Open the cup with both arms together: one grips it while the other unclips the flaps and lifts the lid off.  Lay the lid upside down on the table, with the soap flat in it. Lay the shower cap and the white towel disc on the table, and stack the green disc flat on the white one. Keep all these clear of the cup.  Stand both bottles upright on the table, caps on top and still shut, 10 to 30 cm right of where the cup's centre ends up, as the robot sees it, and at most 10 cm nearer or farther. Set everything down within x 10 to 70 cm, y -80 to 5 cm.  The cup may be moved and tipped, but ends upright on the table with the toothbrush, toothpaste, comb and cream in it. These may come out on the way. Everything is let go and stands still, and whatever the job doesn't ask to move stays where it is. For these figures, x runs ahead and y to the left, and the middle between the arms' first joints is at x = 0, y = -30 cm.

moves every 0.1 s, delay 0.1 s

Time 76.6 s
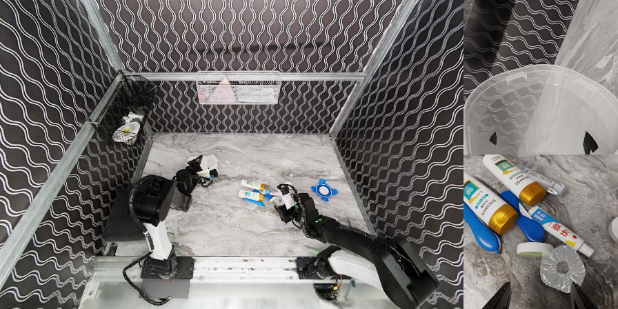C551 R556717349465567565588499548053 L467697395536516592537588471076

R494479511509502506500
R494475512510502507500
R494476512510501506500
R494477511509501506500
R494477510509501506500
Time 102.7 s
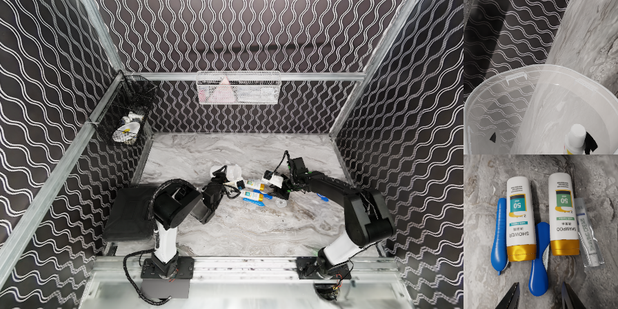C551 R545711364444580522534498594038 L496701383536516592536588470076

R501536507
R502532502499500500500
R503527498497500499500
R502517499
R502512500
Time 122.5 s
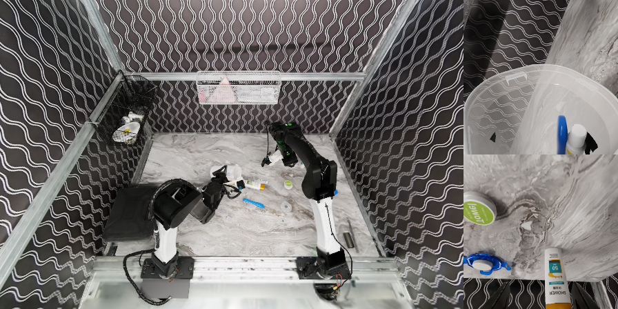C551 R573700397535593509488495599055 L497701383535517592537588470076

R421478483510513561500
R422481487510512562500
R421487490510511563500
R420488495511511564500
R421488494511511563494
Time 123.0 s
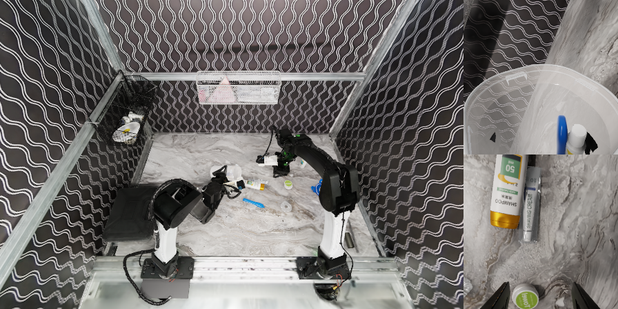C551 R550704384475596510511493599055 L497701383535517592537588470076

R423486494512510563494
R449487492508506541495
R473487490504501519500
R484475501505497510500
R488474502505497507500
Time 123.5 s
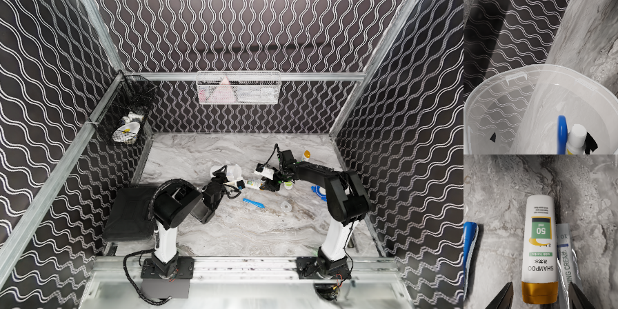C551 R537716376440579516528502596049 L497701383535517592537588470076

R488474501505497507500
R488474501505497507500
R488474501505497507500
R488474501505497507500
R489477501505497507500
R491484501503498505500
R494492502502499503500
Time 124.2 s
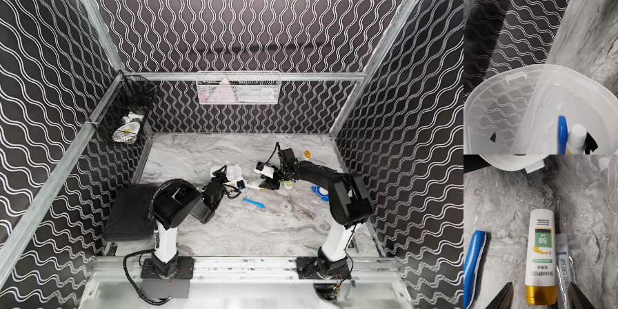C551 R535710376436575517527500596049 L497701383535517592537588470076

R497497502
R499499502
R500500502
R500500502
hold
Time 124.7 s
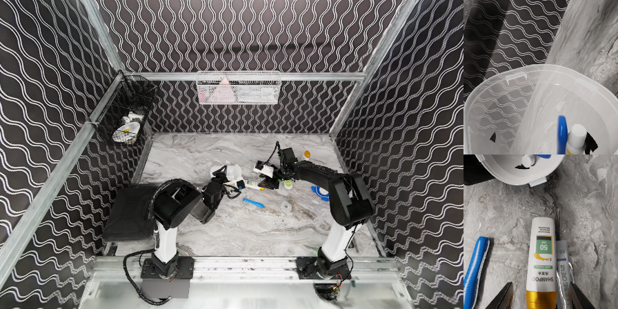C551 R534709376435574518526500597049 L497701383535517592537588470076

hold
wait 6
R500512504502500500500
R499524507505499501500
R501534504503499501500
R503546497
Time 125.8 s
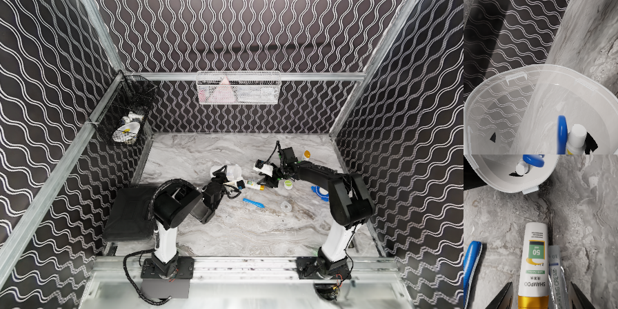C551 R533709378433571521526495596049 L497701383535517592537588470076

R505544491495500498500
R505537489494500498500
R505526492496500498500
R504520493496500498500
R504518492496499498500
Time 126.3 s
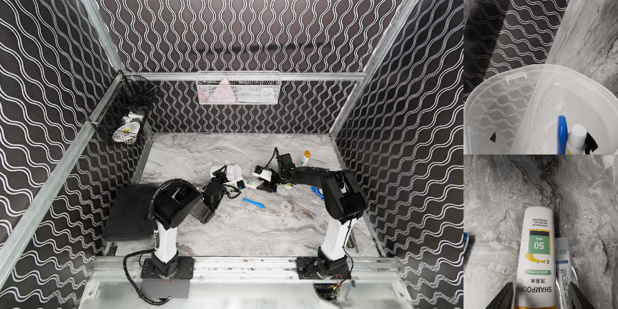C551 R533718378434572520526497597049 L497701383535517592537588470076

R505518492496499498500
R505518492496500498500
R505517492496500498500
R504515493496500499500
R503510496
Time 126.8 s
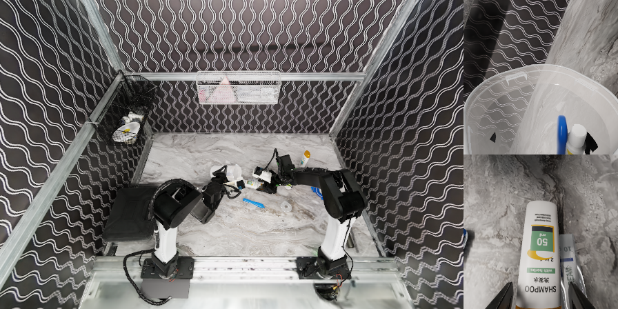C551 R534721376434573519526499597049 L497701383535517592537588470076

R502505497
R502504497
R501503496
R501503497
R501503497
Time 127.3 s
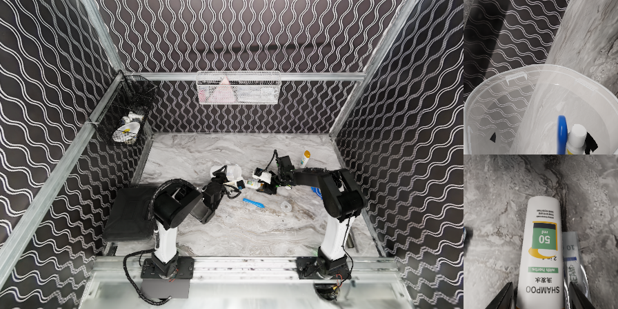C551 R534722376434573518525498597049 L497701383535517592537588470076

R501503497
R501503497
R502503497
R502502498
R502502498
R502502499
R501498502
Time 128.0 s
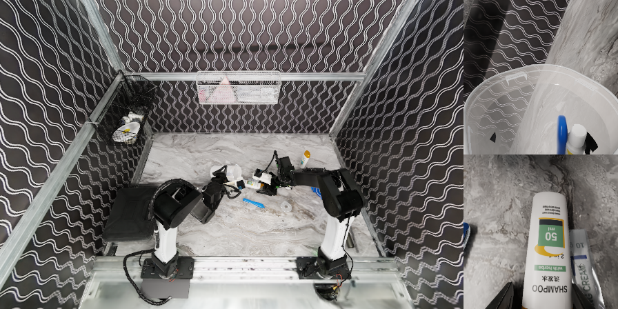C551 R534723375434573516525501597049 L497701383535517592537588470076

R501498502
R501498502
R501498502
R501498502
R501498502
R501498502
R501498502
R501498502
R501498502501500499494
R501499502501500499494
R500498501501500499487
R499498501501500500487
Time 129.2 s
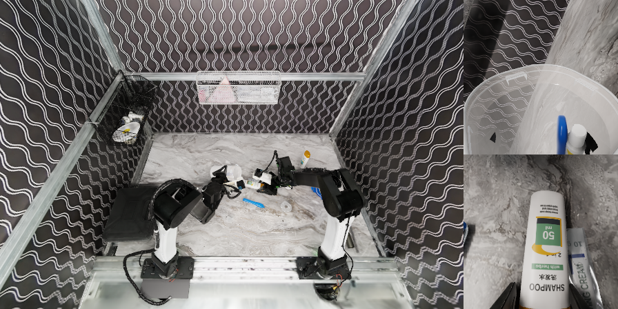C551 R534723375434573517525500597042 L497701383535517592537588470076

R499498501501500500487
R499498501501500500487
R499498500501500500494
R499499500501500500494
R507483491497499499494
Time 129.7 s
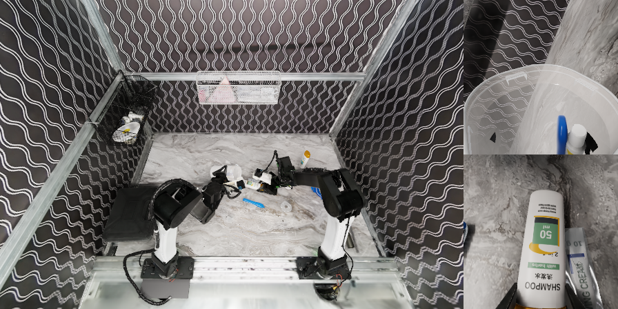C551 R534723375434574517525500597037 L497701383535517592537588470076

R515467482493498498504
R528460485494493485500
R535457495498488474500
R537458509502484465500
R540465511502482459500
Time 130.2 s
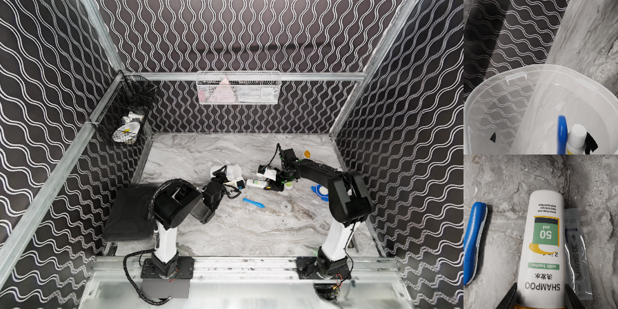C551 R543713374449585511522500598037 L497701383535517592537588470076

R540470512501481457500
R537479513498481456500
R535484513497482455500
R536483515497482455500
R538483520499482456500
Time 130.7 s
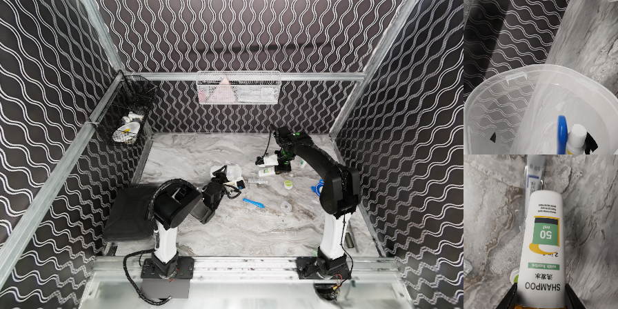C551 R555697386496599514499486599037 L497701383535517592537588470076

R539483525500482456500
R544491533501483455500
R547496542503483455500
R550503546504483455500
R551504550505484455500
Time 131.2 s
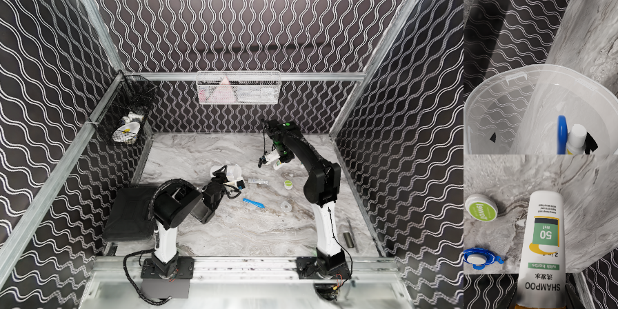C551 R569692399543588522473489596037 L497701383535517592537588470076

R539509544506488466500
R530516537506492476500
R516524520501496487500
R506527508498498494500
R501521504498499498500
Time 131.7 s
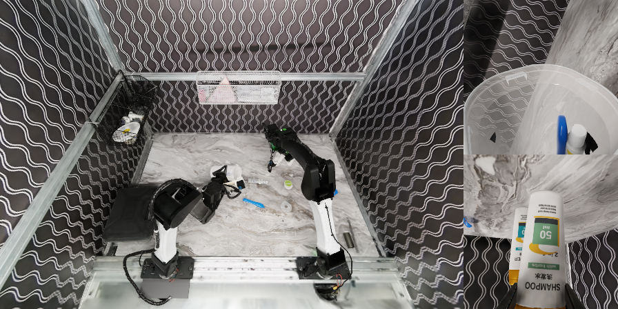C551 R582697409566569531460497591037 L497701383535517592537588470076

R500515503
R500510504
R500509505
R500509504
R500509504
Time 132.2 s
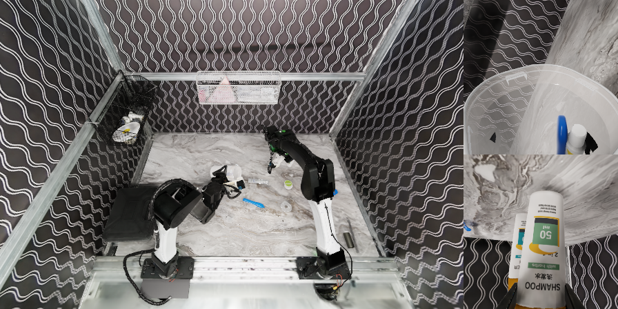C551 R582699409566569530459498591037 L497701383535517592537588470076

R500509503
R500508502
R501504501
hold
hold
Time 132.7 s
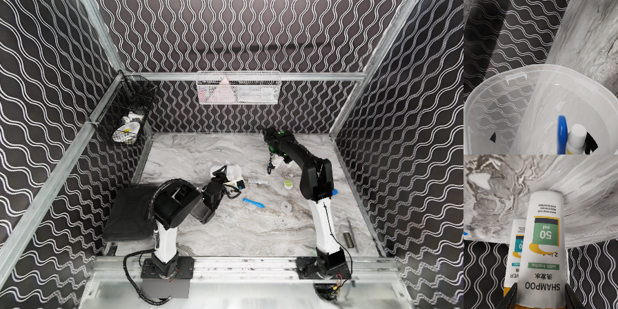C551 R582702410566569530459500591037 L497701383535517592537588470076

R501498500
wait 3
R500499500500500500520
R500499500500500500520
R500499500500500500513
hold
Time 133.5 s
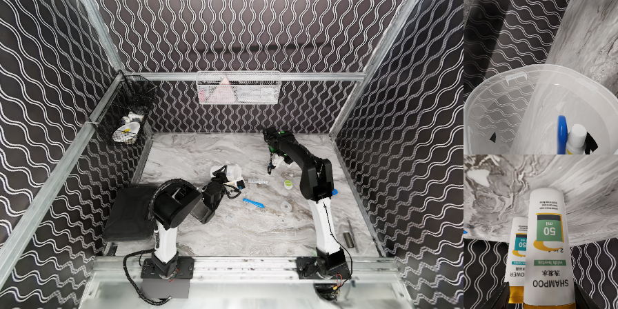C551 R582701410567568530459500591056 L497701383535517592537588470076

hold
hold
R490486485497502499500
R482472471493503498500
R469466468494504504500
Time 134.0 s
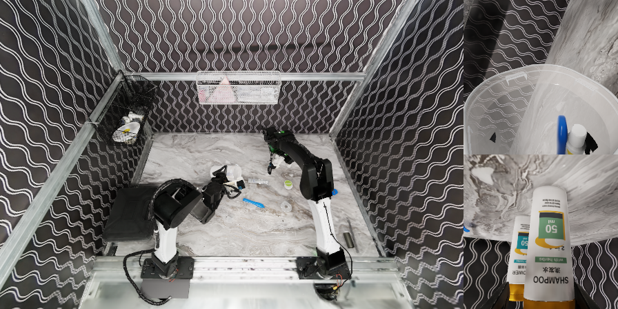C551 R582699409567568529460501592056 L497701383535517592537588470076

R456471468495504510500
R443494472495507533500
R435515476494509553500
R440523469487513559500
R447515463483515559500
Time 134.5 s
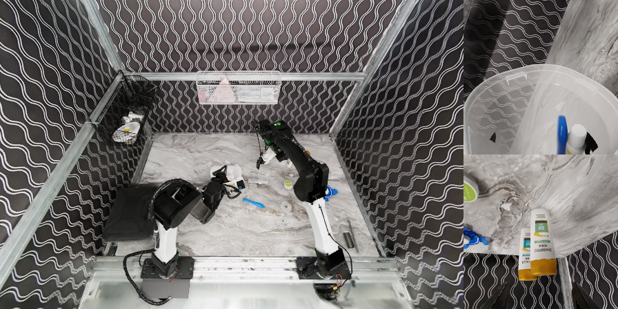C551 R564692402547585524466492594056 L497701383535517592537588470076

R447498476490514561500
R444490485496513564500
R437493492501513566494
R431498496503513568494
R432509495502512567487
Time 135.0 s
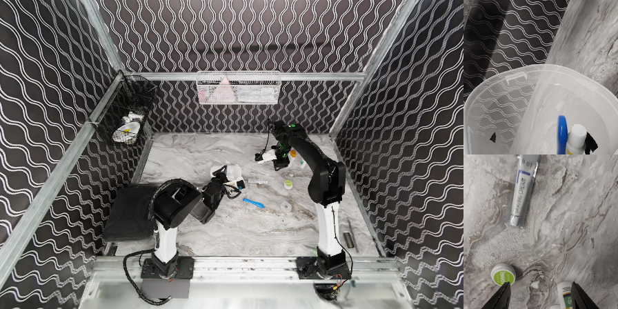C551 R552701391486599506492493599052 L497701383535517592537588470076

R436513495502511566488
R460508494500508542492
R482499493499504519500
R488481503503501509500
R490481502503500507500
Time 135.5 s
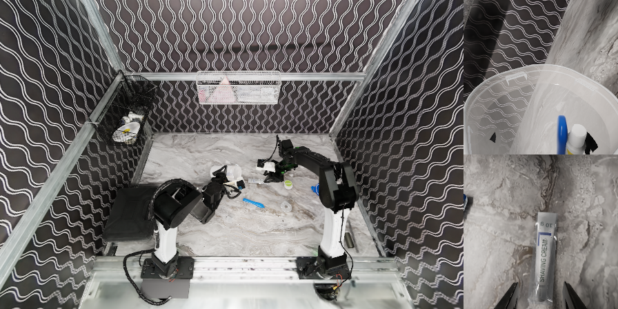C551 R542715383446584503508502600039 L497701383535517592537588470076

R490481501503500507500
R490481501503500507500
R490481501503500507500
R491481501503500507500
R491483500502500506500
R493489499501500505500
R496497498
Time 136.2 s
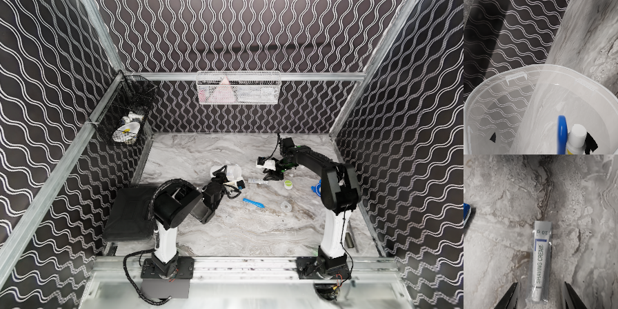C551 R540710384442581506509499600039 L497701383535517592537588470076

R499502498
R500502499
hold
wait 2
R500513507503502500500
R500525513505505501500
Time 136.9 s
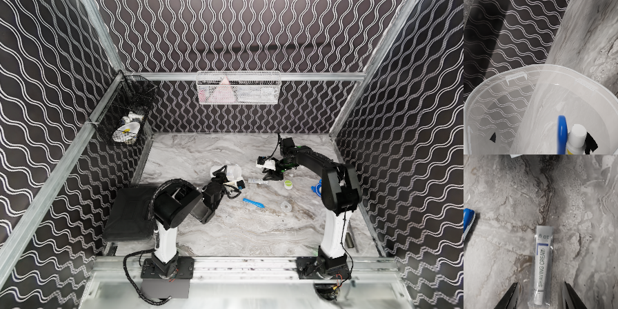C551 R540710384440580506509500600039 L497701383535517592537588470076

R501534510504505500500
R502537506502505500500
R502534502499503499500
R503535497496501497500
R503527497496501497500
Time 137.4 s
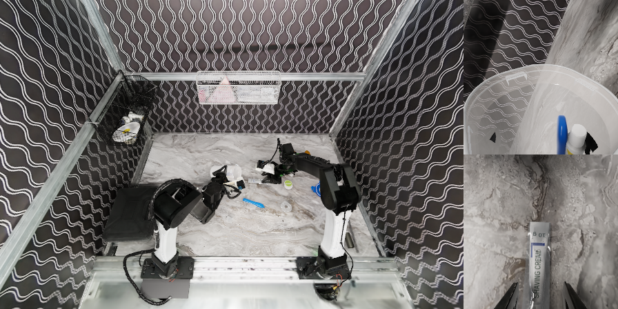C551 R539718385439579511513497599039 L497701383535517592537588470076

R503521498497501497500
R504516499497501497500
R504515499498501497500
R504515499497500497500
R503515499497500497500
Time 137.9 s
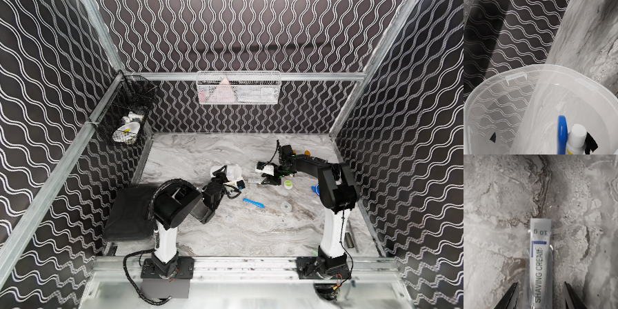C551 R540720384439579510513498599039 L497701383535517592537588470076

R503514499498500498500
R503508500
R502502501
R502502501
R502502501
R502502501
R501502501
R501502501
R501502501
R501502501
R501502500
R501502500
R501502500500500499495
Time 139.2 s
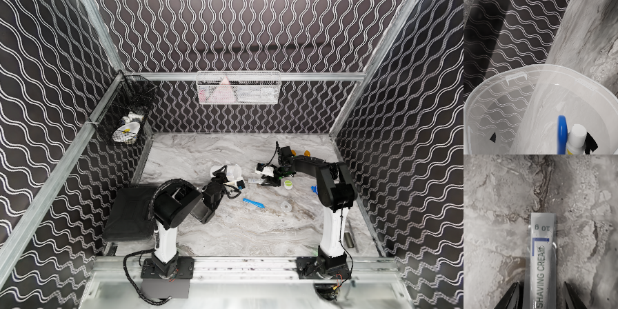C551 R540723384440580508513500599039 L497701383535517592537588470076

R501502500499500499495
R501502499499500499490
R501502499499501499490
R501502499499501499490
R501502499499501499490
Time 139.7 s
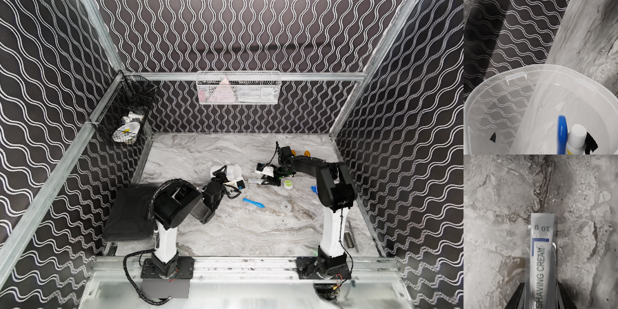C551 R540723384440580508513499599026 L497701383535517592537588470076

R501502499499501499490
R501502499499501499490
R501502499499501499492
R501502499499501499493
R501502499499501499495
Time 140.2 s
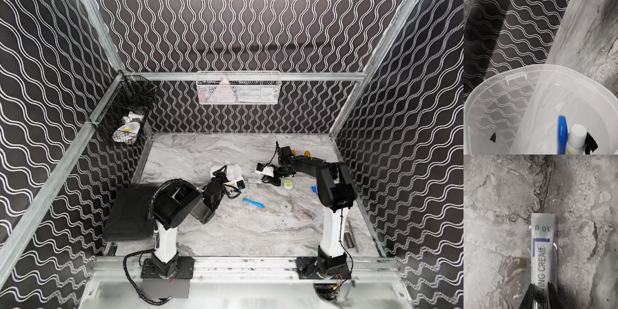C551 R540723384440579508513500599010 L497701383535517592537588470076

R501502499499500499495
R501501499499500499495
R501501499499500499495
R505483490496500498505
R509465482492500498500
R502448472480513497500
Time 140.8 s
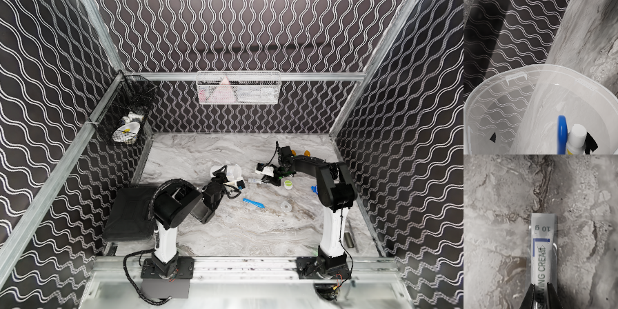C551 R540723384441580508513500599009 L497701383535517592537588470076

R493431463469526497500
R478417460467532499500
R466409457468532501500
R462410453468531502500
R464414451466531503500
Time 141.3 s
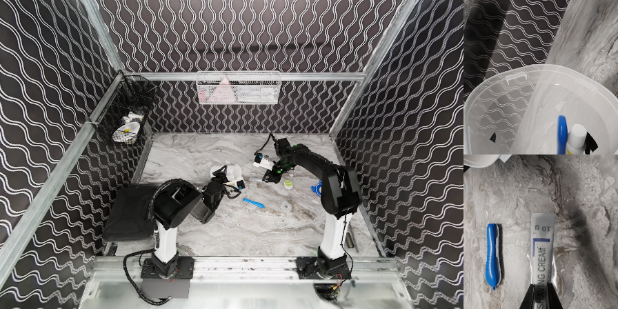C551 R537705374451587496542528586009 L497701383535517592537588470076

R462439474479522506500
R458461495493512509500
R456483507499505510500
R454497514501501510500
R453504519501500509500
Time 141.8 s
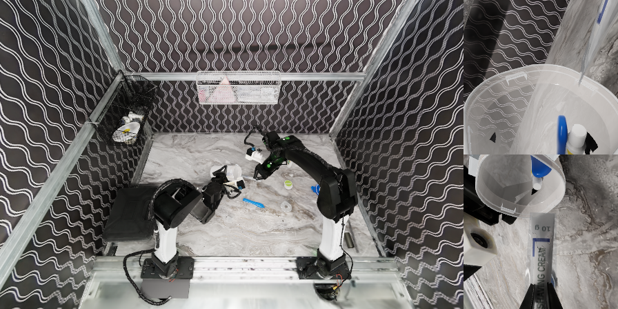C551 R525694369451587490560541569009 L496701383535517592536588470076

R451503520501500509500 L502498500
R451499520503498509500 L508490498503504497500
R453496519505497510500 L515484496505507495500
R461491515506496511500 L522480494506510493500
R466488513507497512500 L526477494507512492500
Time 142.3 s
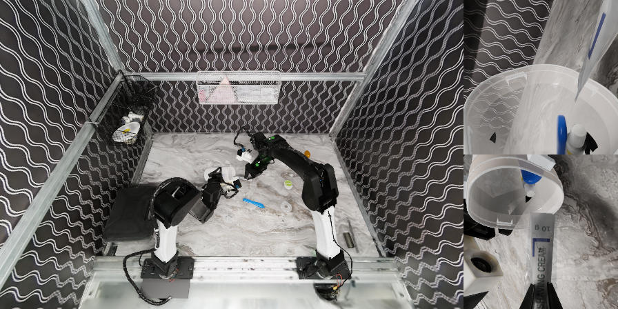C551 R516701374454588486562543565009 L489707385523525594533589468076

R469486512508497513500 L529475493507513491500
R469485512509497514500 L529474493508513490500
R469485512509496514500 L529474493508513490500
R469485512509496514500 L529474494508513490500
R469485512509496514500 L528475494507512490500
R469485512509496514500 L528475494507512491500
R469485512509496514500 L528475494507512490500
R469485513509496514500 L527475494507512490500
R469485513509496514500 L527475494507512490500
R469485513509496514500 L527475494507512490500
R469485513509496514500 L527475494507512491500
R469485513509496514500 L527475494507512491500
R469485513509496514500 L527475494507512490500
R468485513509496514500 L527475494507512490500
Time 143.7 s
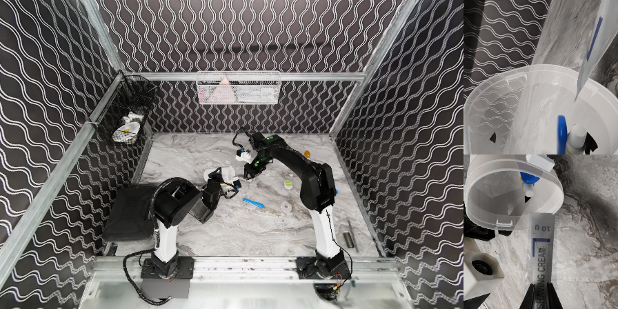C551 R516701374455588485563544564009 L489707385523525594532589468076

R500500500500500500500 L527475495507512490500
L527475495507512491500
R498500501 L526474495507512490500
R492498505503499504500 L520473499508509490500
R488497508505499505500 L516472501508507490500
R485496509505499506500 L513473501508505491500
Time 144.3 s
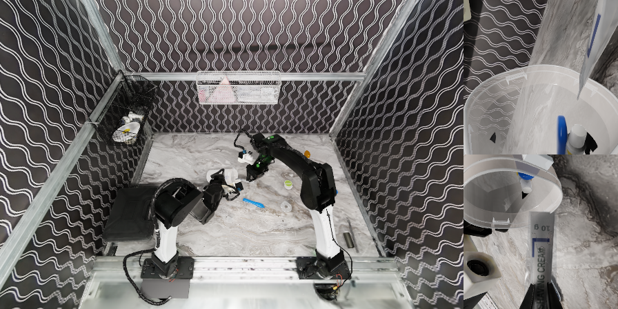C551 R520702371459589480566543562009 L493708383529527592530589465076

R484496510506499507500 L511473502508504491500
R482496512507499508500 L508473503508503491500
R481496513507498509500 L507473503508502491500
R481496513507498509500 L506473504508501492500
R480495513507498509500 L506473504509501492500
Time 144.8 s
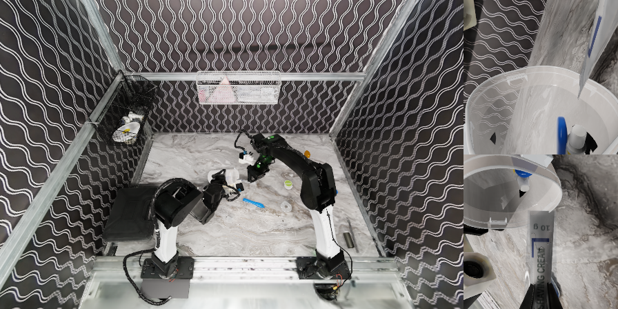C551 R521702370462590480567542561009 L494708382532527591530588463076

R479495513507498510500 L505473504509501492500
R479495513507498510500 L505473504509500492500
R479495514507498510500 L504473504509500492500
R479496514507498510500 L504474504509500492500
R485489509510498514500 L504474504509500492500
R492484505513498518500 L504474504508500493500
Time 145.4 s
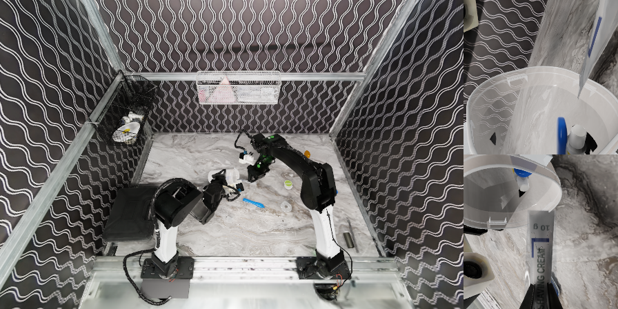C551 R521702370462590479567542561009 L494708382533527591530588463076

R494474503517498522500 L504474505508500493500
R491462505520497525500 L500475506508498494500
R483453507521497527500 L493479509508495496500
R480448506521496529500 L491487508505494498500
R477456506517495525500 L490497507502495501500
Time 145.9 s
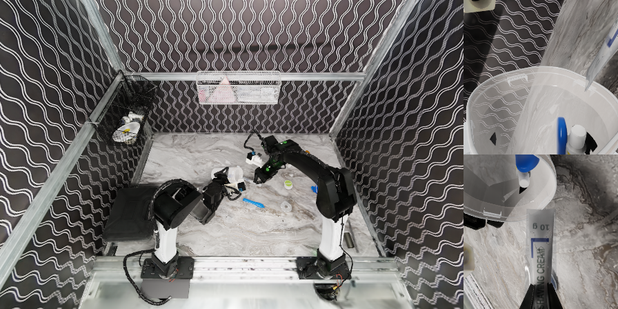C551 R527698367452587490564542564009 L499701382540517590536587468076

R476463505513494521500 L489506505499495503500
R474469504510494518500 L488514503497495505500
R476472502508494516500 L490518502496496506500
R477472500507494515500 L492519501495497506500
R478472500507494515500 L493518500495497506500
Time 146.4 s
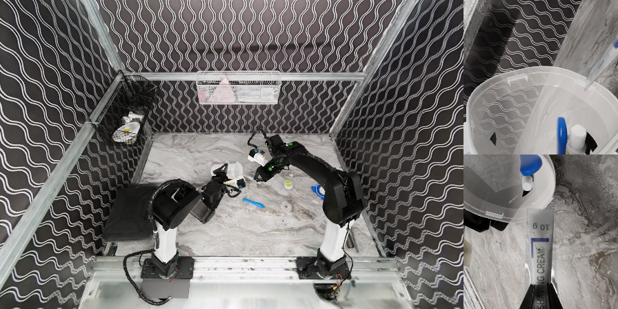C551 R527695369446584497561542567009 L498696383538511592540587473076

R479473499506494514500 L494519499495498506500
R482475498505495512500 L495518499495499506500
R487481496503496509500 L496518499495499506500
R498489495499498504500 L492518500495497506500
R504496497 L491517501495496505500
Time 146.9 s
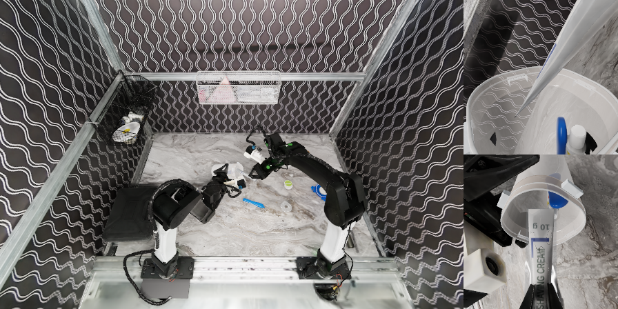C551 R520689370436577500552544574009 L499697383539511591539588472076

R506501498497501499500 L491515501496496504500
R506502498497502498500 L493512501497497503500
R505502499498502498500 L494509500498497503500
R505502500 L496507500498498502500
R504502501 L497504499
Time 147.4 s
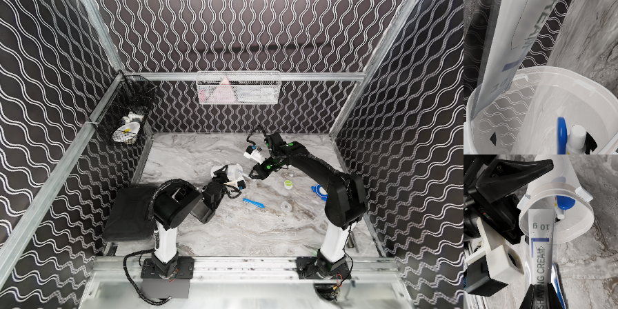C551 R520688368435576498550545573009 L498700383537516591537588470076

R503501501 L498502499
R502501501
hold
hold
hold
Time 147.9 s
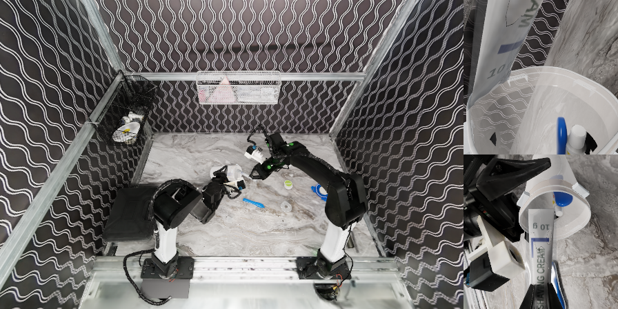C551 R520688368435576498551546573009 L497701383536517592536588470076

hold
hold
hold
hold
hold
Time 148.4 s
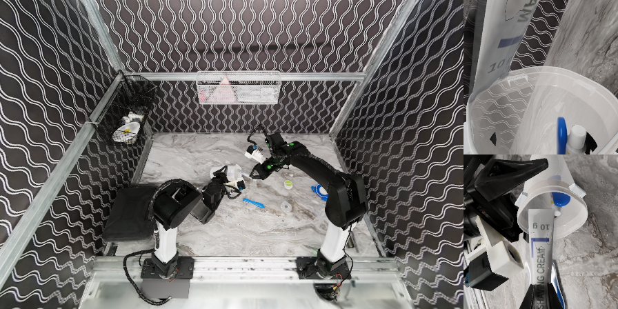C551 R521688369436577499552545572009 L497701383536517592536588469076

R495509502497498495500
R491517503493496491500
R483521510493495491500
R477527512492494491500
R478530507491494492500
R480527505492495492500
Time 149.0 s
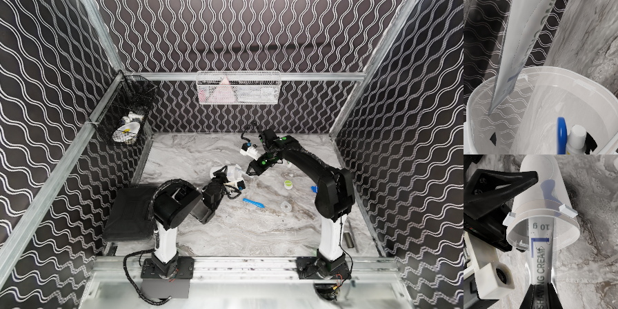C551 R516690374441580495554544572009 L497701383536517592536588469076

R479524507494495494500
R477522511497495496500
R482520507497496497500
R490518502497497497500
R496515499497498498500
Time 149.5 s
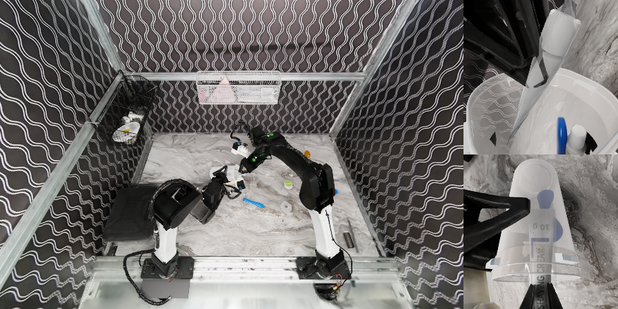C551 R509694379444582491553544573009 L497701383536517592536588470076

R496513498497498498500
R496514498498498498500
R496514498498498498500
R496513498498498498500
R496509498
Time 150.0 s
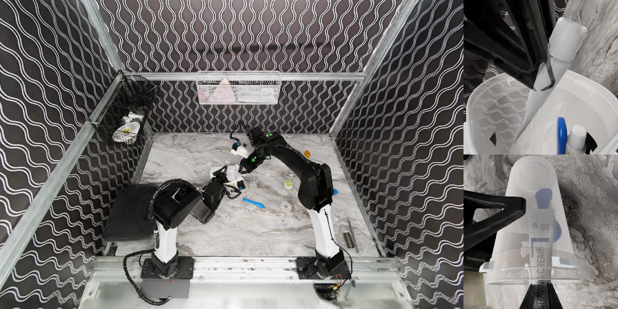C551 R509696379445583489553544572009 L497701383536517592536588470076

R498504498
hold
R500498500
R500498500
R500498500
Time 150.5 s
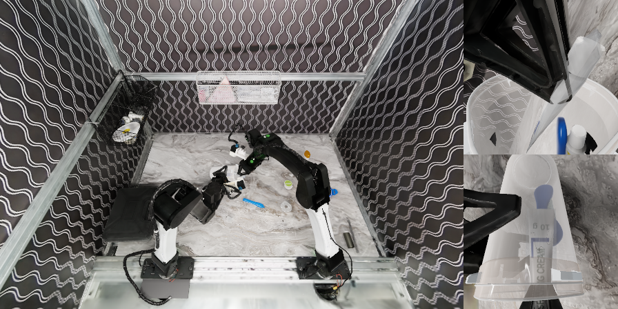C551 R508698378446583488552545573009 L497701383536517592536588470076

R500498500
hold
R500498500
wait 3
R500498500500500501514
R500498500500500501512
R500498500500500501508
hold
hold
